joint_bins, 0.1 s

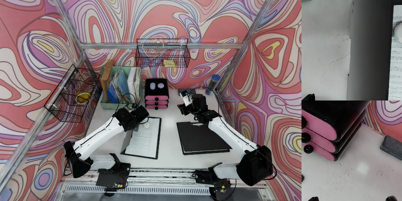R joints 27 80 63 -17 1 -12, 383 -118 228, 76 35 -55, 52 -83 18, 62. L joints -42 70 72 -81 -30 -35, 213 218 212, 45 26 -86, -1 -95 -30, 56. Camera -143 38 891, 63 8 -77, 9 -100 -2

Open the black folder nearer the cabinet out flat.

126 122 125 123 129 123 168 138 123 127 126 138 139 151
